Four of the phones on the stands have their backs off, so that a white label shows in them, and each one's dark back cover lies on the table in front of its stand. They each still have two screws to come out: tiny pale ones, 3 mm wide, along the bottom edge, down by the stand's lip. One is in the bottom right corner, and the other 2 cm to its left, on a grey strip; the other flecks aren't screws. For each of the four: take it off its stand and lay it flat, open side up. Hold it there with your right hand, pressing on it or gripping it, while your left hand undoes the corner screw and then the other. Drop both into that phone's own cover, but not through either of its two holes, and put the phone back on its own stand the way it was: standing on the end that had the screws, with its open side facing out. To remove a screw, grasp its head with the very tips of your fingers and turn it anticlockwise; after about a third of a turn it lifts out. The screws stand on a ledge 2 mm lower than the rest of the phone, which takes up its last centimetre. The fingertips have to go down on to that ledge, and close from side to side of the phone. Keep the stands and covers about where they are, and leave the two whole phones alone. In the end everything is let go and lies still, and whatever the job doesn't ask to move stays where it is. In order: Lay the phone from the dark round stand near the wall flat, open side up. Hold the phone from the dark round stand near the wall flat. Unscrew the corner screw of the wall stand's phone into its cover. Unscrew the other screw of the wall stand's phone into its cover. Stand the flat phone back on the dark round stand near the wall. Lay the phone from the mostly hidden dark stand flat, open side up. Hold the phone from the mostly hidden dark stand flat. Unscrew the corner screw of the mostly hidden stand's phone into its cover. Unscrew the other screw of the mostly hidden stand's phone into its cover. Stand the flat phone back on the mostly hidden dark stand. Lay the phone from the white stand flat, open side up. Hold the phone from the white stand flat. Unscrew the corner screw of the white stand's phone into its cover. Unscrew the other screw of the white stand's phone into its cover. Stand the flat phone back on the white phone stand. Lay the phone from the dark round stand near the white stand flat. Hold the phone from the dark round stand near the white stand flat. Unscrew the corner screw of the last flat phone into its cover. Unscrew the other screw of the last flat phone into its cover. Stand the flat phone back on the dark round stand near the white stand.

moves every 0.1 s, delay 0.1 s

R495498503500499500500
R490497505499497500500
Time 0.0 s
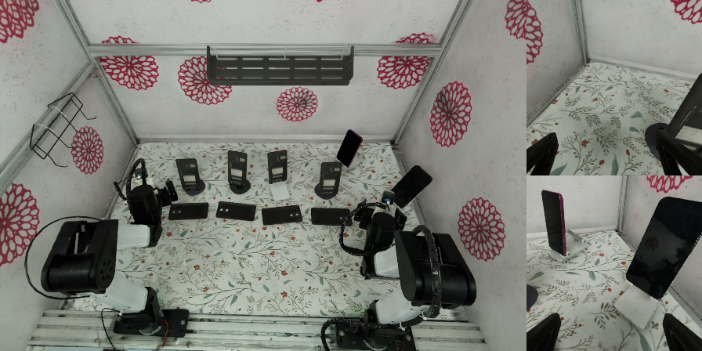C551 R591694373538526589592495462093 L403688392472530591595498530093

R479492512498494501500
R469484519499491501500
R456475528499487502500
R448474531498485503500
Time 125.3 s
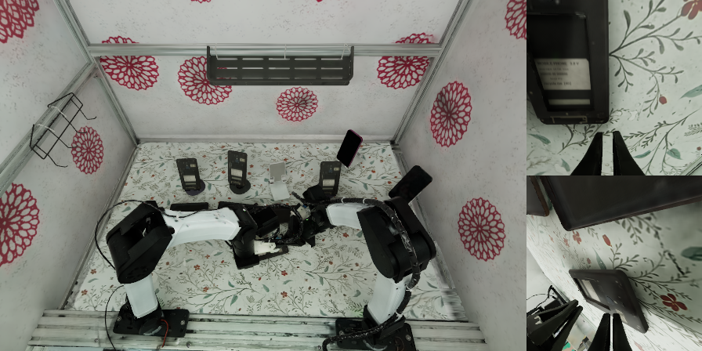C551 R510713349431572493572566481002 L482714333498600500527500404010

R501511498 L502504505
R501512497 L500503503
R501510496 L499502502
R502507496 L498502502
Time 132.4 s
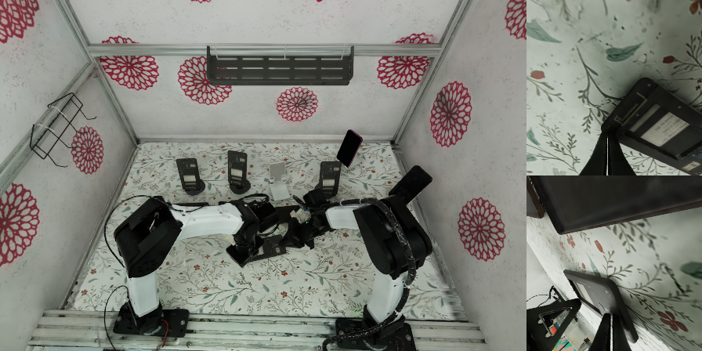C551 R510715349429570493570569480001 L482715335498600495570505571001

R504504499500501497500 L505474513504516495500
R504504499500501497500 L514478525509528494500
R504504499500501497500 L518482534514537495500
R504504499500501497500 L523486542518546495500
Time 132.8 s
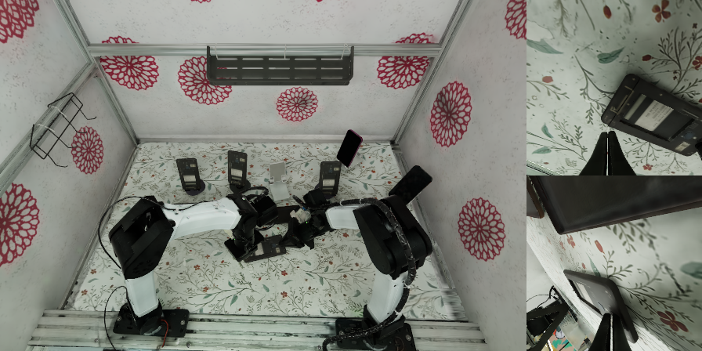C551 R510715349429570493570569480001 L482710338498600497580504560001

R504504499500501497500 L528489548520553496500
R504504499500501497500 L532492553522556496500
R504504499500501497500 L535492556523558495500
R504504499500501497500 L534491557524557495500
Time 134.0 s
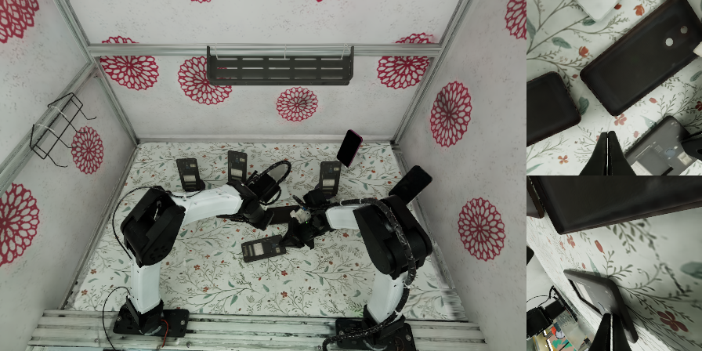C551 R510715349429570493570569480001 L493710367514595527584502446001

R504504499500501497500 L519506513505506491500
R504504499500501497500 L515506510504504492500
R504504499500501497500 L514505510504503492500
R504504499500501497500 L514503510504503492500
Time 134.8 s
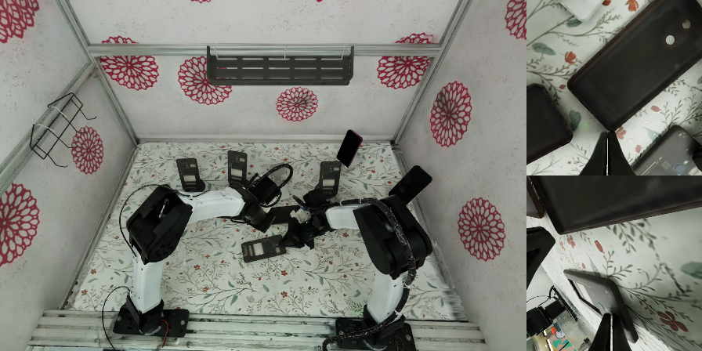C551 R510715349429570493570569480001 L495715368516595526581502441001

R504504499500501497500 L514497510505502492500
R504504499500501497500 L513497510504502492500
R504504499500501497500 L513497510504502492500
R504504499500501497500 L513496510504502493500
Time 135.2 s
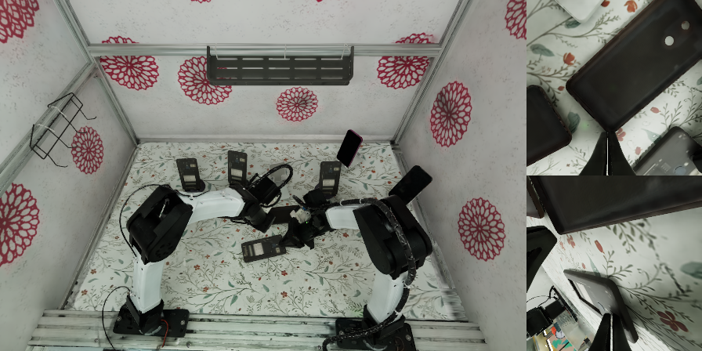C551 R510715349429570493570569480001 L495715368518595526581501441001

R504504499500501497500 L511496509504501494500
R504504499500501497500 L509496507504501495500
R504504499500501497500 L506497505502500497500
R504504499500501497500 L504498503
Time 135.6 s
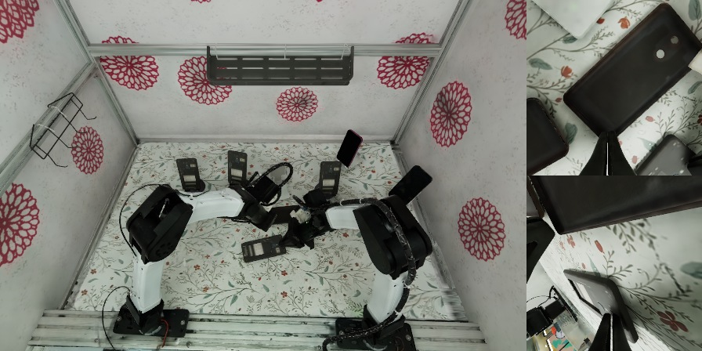C551 R510715349429570493570569480001 L497715370523593529580499440001

R504504499500501497500 L502498502
R504504499500501497500 L501498502
R504504499500501497500 L501498502
R504504499500501497500 L501498502
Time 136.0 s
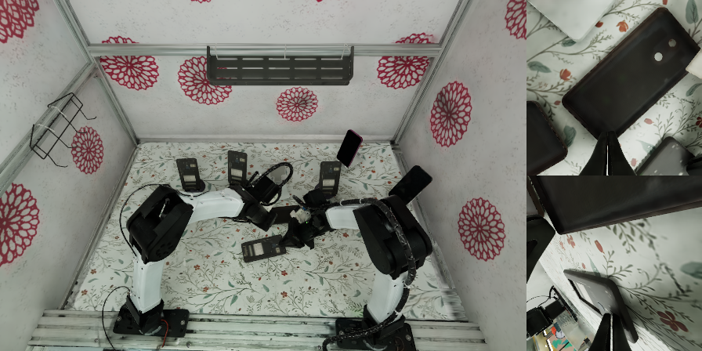C551 R510715349429570493570569480001 L498715370523593529580499440001

R504504499500501497500 L501498501
R504504499500500497500 L501498501
R504504499500501497500 L501497501
R504504499500501497500 L501497501
R504504499500501497500 L501498501
R504504499500501497500
R504504499500501497500
R504504499500501497500 L498501499
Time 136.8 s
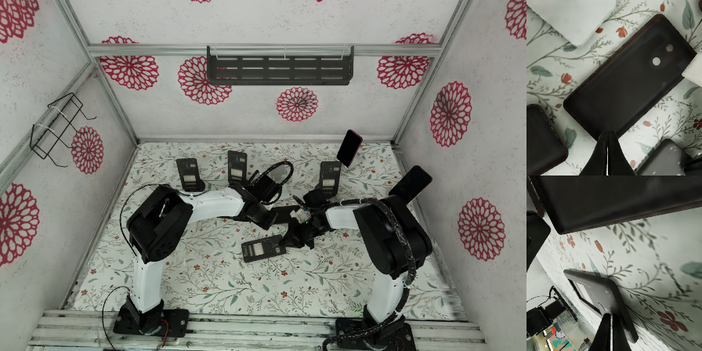C551 R510715349429570493570569480001 L498714371524593529580498440001

R504504499500501497500 L498501499
R504504499500501497500
R504504499500501497500 L499501499500500500514
R504504499500500497500 L499501499500500500509
R504504499500501497500 L499501500500500500506
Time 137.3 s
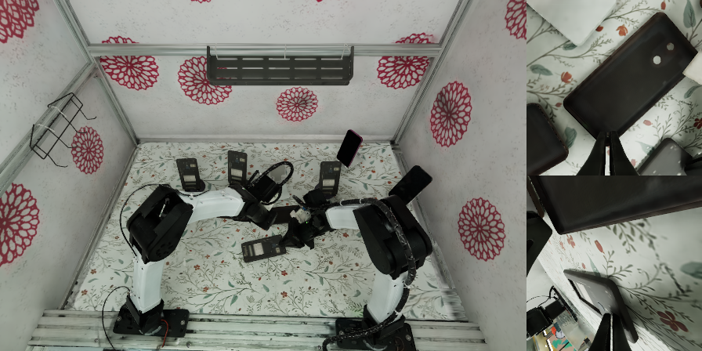C551 R510715349429570493570569480001 L498714371524593529580499440008

R504504499500501497500
R504504499500501497500
R504504499500501497500
R504504499500501497500
R504504499500501497500
R504504499500501497500
R504504499500501497500 L500495499
R504504499500501497500 L500490499
R504504499500501497500 L499482497500503502500
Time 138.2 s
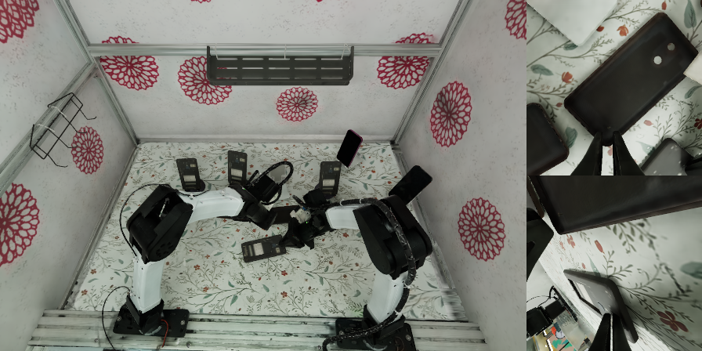C551 R510715349429570493570569480001 L498714371523593529580499440010

R504504499500501497500 L498474495500506503500
R504504499500501497500 L494472487499514505500
R504504499500501497500 L490473480499521507500
R504504499500501497500 L481480466496529511500
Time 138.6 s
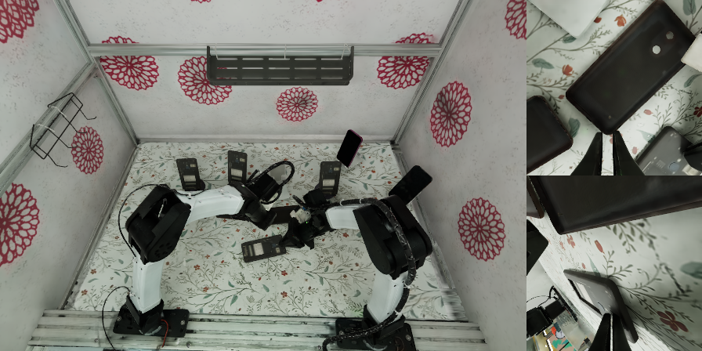C551 R510715349429570493570569480001 L496712368520595526576501435010

R504504499500501497500 L475487456493534514500
R504504499500501497500 L467496445490537518500
R504504499500501497500 L462501439487538520500
R504504499500501497500 L465502442487534519500
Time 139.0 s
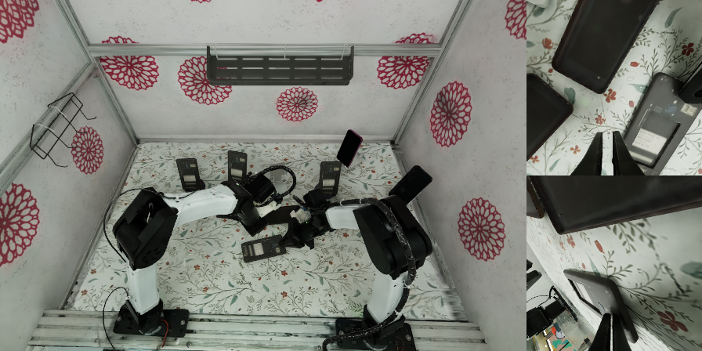C551 R510715349429570493570569480001 L489709359514598515555505416010

R504504499500501497500 L469501448488530517500
R504504499500501497500 L477504460492522512500
R504504499500501497500 L482507470494516509500
R504504499500501497500 L489508481497510505500
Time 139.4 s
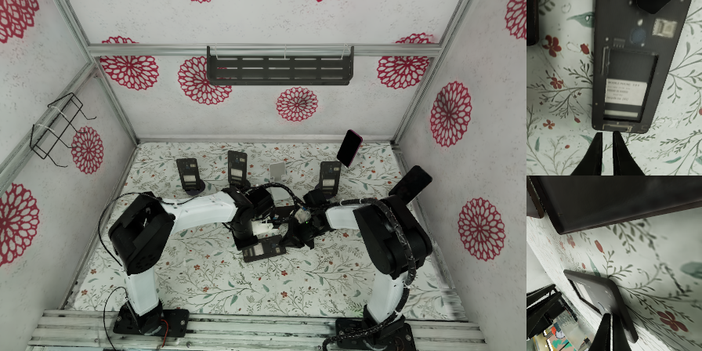C551 R510715349429570493570569480001 L482711347502600504532503405010

R504504499500501497500 L495507489499506502500
R504504499500501497500 L498506493500504501500
R504504499500501497500 L500505495500503501500
R504504499500501497500 L500503495500503501500
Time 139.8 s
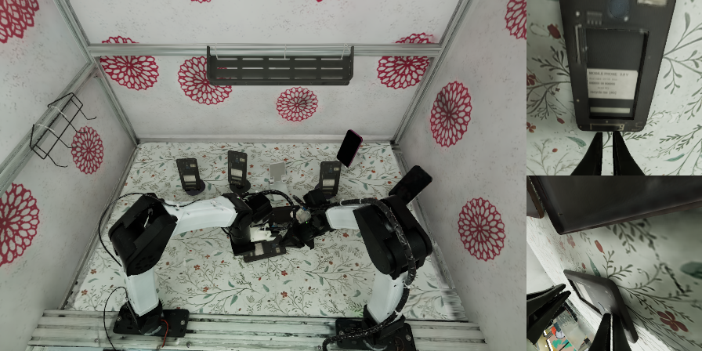C551 R510715349429570493570569480001 L479714343499600501526501403010

R504504499500501497500 L499502494500503501500
R504504499500501497500 L497502493499503502500
R504504499500500497500 L497501493499503502500
R504504499500501497500 L497500494499502502500
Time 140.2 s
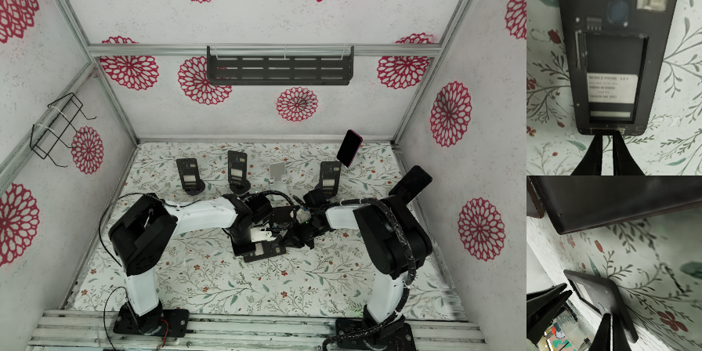C551 R510715349429570493570569480001 L480715344500600502525502403010

R504504499500501497500 L497500494499502502500
R504504499500501497500 L497500494499502502500
R504504499500501497500 L497500496
R504504499500501497500 L497499497
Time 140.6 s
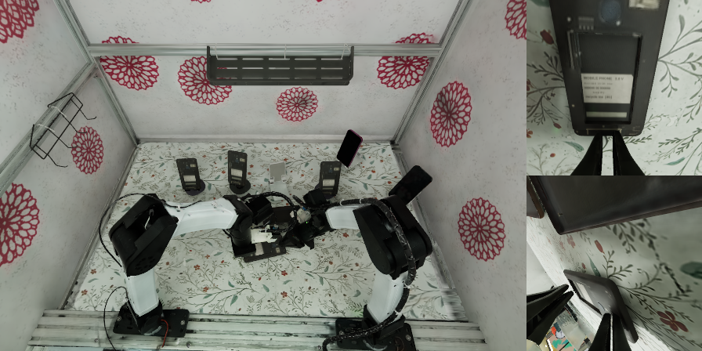C551 R510715349429570493570569480001 L480715343500600502524502403010

R504504499500501497500 L497499498
R504504499500501497500 L498499499
R504504499500501497500
R504504499500501497500
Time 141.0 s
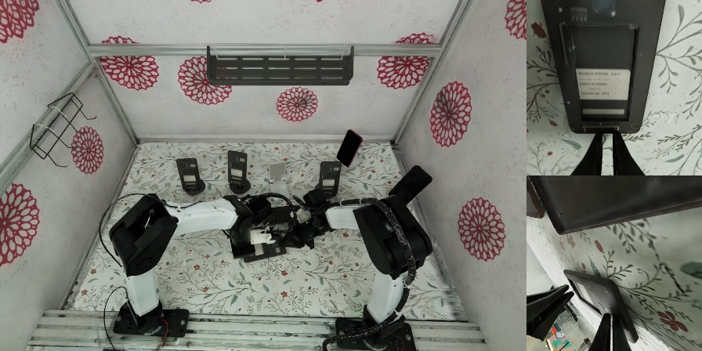C551 R510715349429570493570569480001 L479715342498600501523501403010

R504504499500501497500
R504504499500500497500
R504504499500501497500 L501500499499500500500
R504504499500501497500 L501501497498500499500
R504504499500501497500 L501502496497500500500
R504504499500501497500 L501503497
R504504499500501497500 L500503497
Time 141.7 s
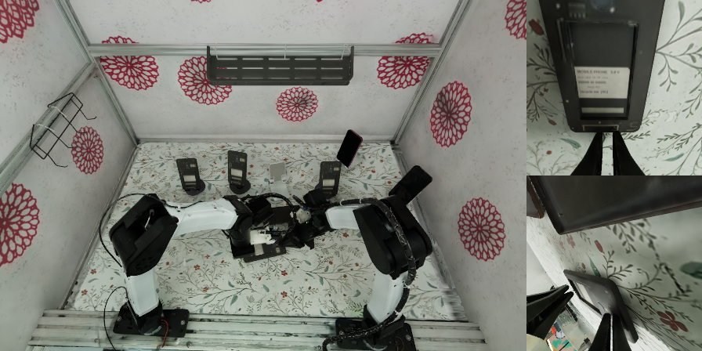C551 R510715349429570493570569480001 L479715342497600500523501403010

R504504499500501497500 L501504498
R504504499500501497500 L501505498
R504504499500501497500 L500505498498500501500
R504504499500501497500 L501505497
R504504499500501497500 L501505498
R504504499500501497500 L501505498
R504504499500501497500 L501505498
R504504499500501497500 L501505498
R504504499500501497500 L501504499
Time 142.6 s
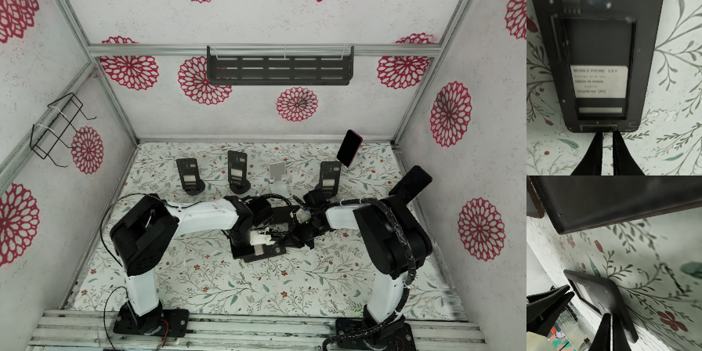C551 R510715349429570493570569480001 L478716341496600500523500403010

R504504499500501497500 L501502499
R504504499500501497500 L502500500
R504504499500501497500
R504504499500501497500
R504504499500501497500
R504504499500501497500
R504504499500501497500
R504504499500501497500 L501499500499500499490
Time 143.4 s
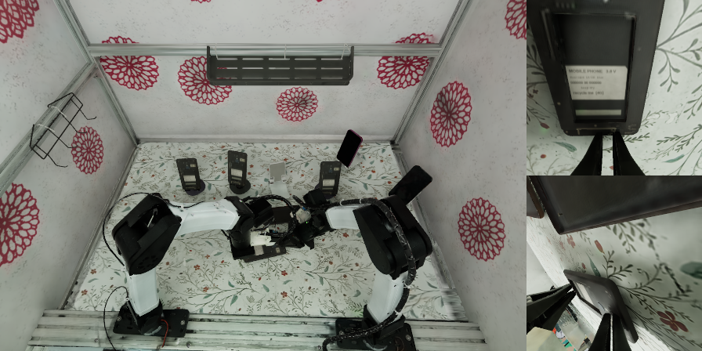C551 R510715349429570493570569480001 L478717341496600499523500403010

R504504499500501497500 L501498501500500499490
R504504499500501497500 L501498501
R504504499500501497500 L501498501
R504504499500501497500 L501498501
R504504499500501497500 L501498501
R504504499500501497500
R504504499500501497500
R504504499500501497500 L501498501
R504504499500501497500
R504504499500501497500
R504504499500501497500
R504504499500501497500
R504504499500501497500 L500500500500486500500
R504504499500501497500 L500500500500471500500
